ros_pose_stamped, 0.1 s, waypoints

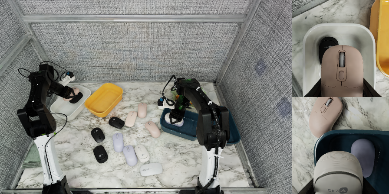R 370 -207 103, -10 21 -97, 92 -34 -17, 60. L 539 408 113, 36 -24 -90, -46 -89 5, 58. Camera -124 -49 880, 64 -1 -77, -1 -100 0
right_pose: {position: {x: 0.3699, y: -0.2065, z: 0.1035}, orientation: {x: -0.819, y: -0.561, z: -0.020, w: 0.117}}
right_gripper: {position: 0.0597}
left_pose: {position: {x: 0.5395, y: 0.4077, z: 0.1134}, orientation: {x: 0.948, y: -0.227, z: 0.209, w: 0.074}}
left_gripper: {position: 0.0578}

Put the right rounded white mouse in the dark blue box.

right_pose: {position: {x: 0.3703, y: -0.2089, z: 0.1025}, orientation: {x: -0.822, y: -0.557, z: -0.019, w: 0.115}}
right_gripper: {position: 0.0437}
left_pose: {position: {x: 0.5362, y: 0.3974, z: 0.1064}, orientation: {x: 0.943, y: -0.242, z: 0.207, w: 0.100}}
left_gripper: {position: 0.0418}
